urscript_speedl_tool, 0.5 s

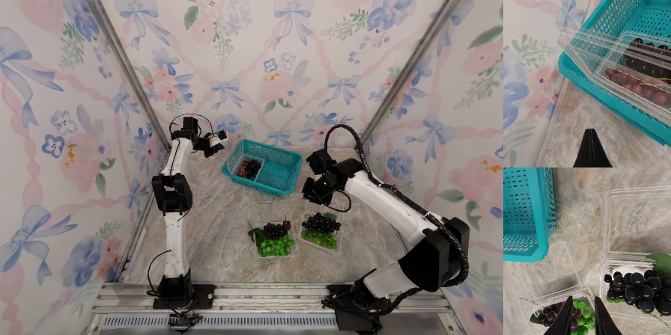R 227 633 359, -13 97 21, 89 21 -41, 20. L -149 644 650, 66 62 43, 26 35 -90, 0. Camera 797, 0 78 63, 100 0 0

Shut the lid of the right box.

speedl(in_tool([-0.011, 0.123, -0.001, -0.04, -0.17, -0.01]), a=5) # right
rq_move(200) # right
speedl(in_tool([0.001, 0.001, 0.000, 0.00, 0.00, 0.00]), a=5) # left
rq_move(255) # left
